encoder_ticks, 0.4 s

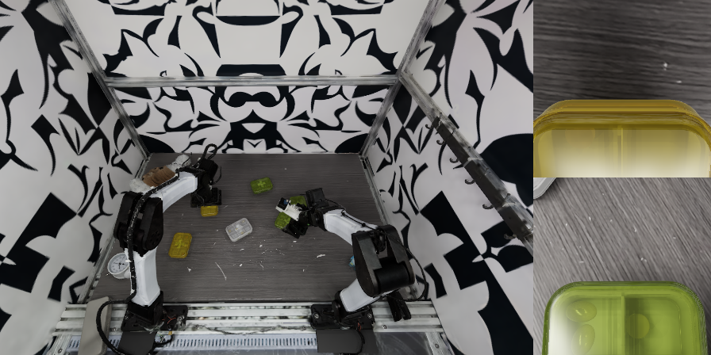R joints 14 91 47 -18 -28 -43, 319 -146 64, 29 55 -78, 90 -44 3, 71. L joints -17 118 90 -50 -4 -23, 411 184 52, 17 2 -98, 11 -99 -1, 71. Camera -117 -53 893, 62 -1 -78, -1 -100 0
2206,3081,2580,1845,1733,1557,71,1860,3388,3067,1476,1997,1785,71

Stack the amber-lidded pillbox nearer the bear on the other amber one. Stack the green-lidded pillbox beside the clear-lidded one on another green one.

2249,3315,2930,1753,1806,1697,66,1916,3062,2735,1475,2014,1907,67
